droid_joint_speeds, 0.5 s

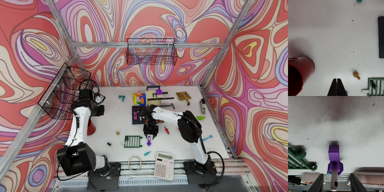R joints 51 124 95 -73 -19 56, 188 9 53, -38 6 -92, -14 -99 0, 39. L joints 12 79 74 -62 7 11, 309 347 201, 40 -5 -91, 0 -100 5, 0. Camera -123 65 890, 64 -2 -77, -2 -100 1

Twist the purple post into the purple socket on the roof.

[0.02, 0.04, -0.07, 0.10, 0.01, -0.01, 0.56, 0.00, 0.00, 0.00, 0.00, 0.00, 0.00, 1.00]
